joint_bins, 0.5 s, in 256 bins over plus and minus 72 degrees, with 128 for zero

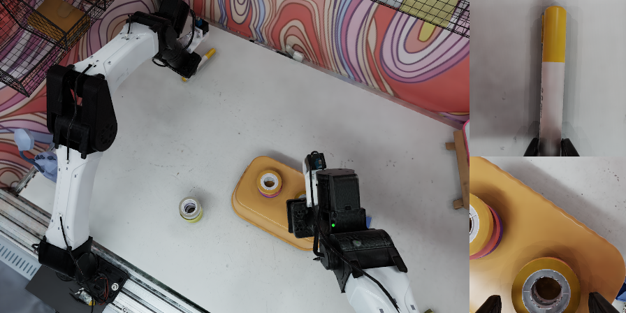R joints 35 96 69 -36 -1 -1, 335 -74 107, 38 26 -89, 57 -82 0, 66. L joints 8 143 124 -50 6 15, 563 365 22, 35 -4 -93, -13 -99 0, 15. Camera 142 -12 742, 32 18 -93, 47 -88 -1

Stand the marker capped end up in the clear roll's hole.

128 128 129 128 128 128 187 128 126 134 119 128 128 0
